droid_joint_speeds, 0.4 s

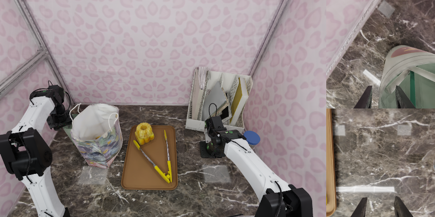R joints 9 78 61 -54 3 9, 300 -264 130, 33 0 -95, 0 -100 0, 39. L joints 14 119 113 -73 -11 -24, 425 443 147, 13 22 -97, 64 -77 -9, 35. Camera -91 -45 810, 71 -1 -71, 0 -100 2

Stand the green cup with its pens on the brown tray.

[0.00, 0.00, 0.00, 0.00, 0.00, 0.00, 0.57, 0.00, 0.00, 0.00, 0.00, 0.00, 0.00, 0.63]
